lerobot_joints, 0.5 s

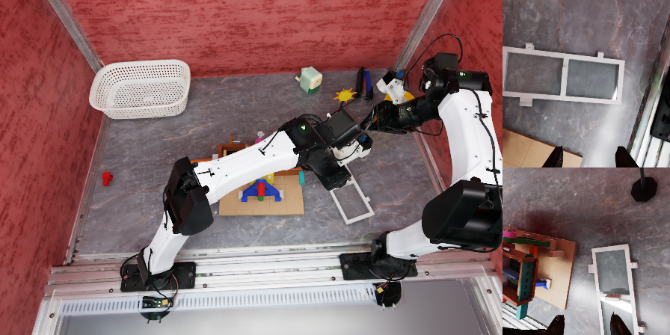R joints -13 85 86 -76 -32 -11, 308 -282 233, 33 45 -83, 13 -89 -43, 32. L joints -65 123 121 -59 9 1, 195 -187 172, 5 -49 -87, -93 -33 14, 40. Camera -133 34 831, 49 0 -87, -5 -100 -2
{"right_j1.pos": -13.0, "right_j2.pos": 85.3, "right_j3.pos": 86.5, "right_j4.pos": -76.1, "right_j5.pos": -31.9, "right_j6.pos": -11.3, "right_grip.pos": 36, "left_j1.pos": -65.1, "left_j2.pos": 123.3, "left_j3.pos": 120.9, "left_j4.pos": -58.8, "left_j5.pos": 9.0, "left_j6.pos": 0.6, "left_grip.pos": 45}

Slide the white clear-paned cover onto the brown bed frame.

{"right_j1.pos": -13.5, "right_j2.pos": 84.2, "right_j3.pos": 87.0, "right_j4.pos": -75.7, "right_j5.pos": -32.0, "right_j6.pos": -10.3, "right_grip.pos": 37, "left_j1.pos": -64.7, "left_j2.pos": 130.1, "left_j3.pos": 118.7, "left_j4.pos": -48.6, "left_j5.pos": 5.5, "left_j6.pos": 6.5, "left_grip.pos": 45}
